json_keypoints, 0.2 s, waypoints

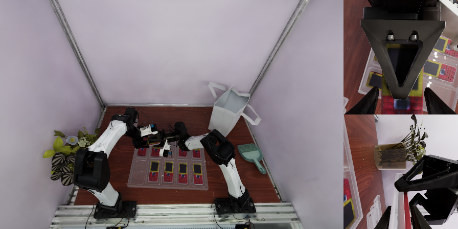R 315 140 149, -19 98 -2, 5 3 100, 24. L 310 162 155, 7 -48 -87, -98 -20 3, 65. Camera -127 56 903, 65 -5 -76, -4 -100 3
{"right": {"points": [337.5, 22.8, 151.3, 313.4, 139.8, 126.6, 315.7, 141.2, 170.9]}, "left": {"points": [302.0, 219.5, 259.9, 268.3, 153.4, 156.3, 352.0, 170.1, 153.7]}}

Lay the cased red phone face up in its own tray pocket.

{"right": {"points": [337.6, 22.8, 154.4, 314.2, 140.3, 142.5, 314.9, 140.8, 162.5]}, "left": {"points": [302.0, 219.5, 259.9, 268.1, 153.4, 156.4, 352.2, 170.2, 153.7]}}
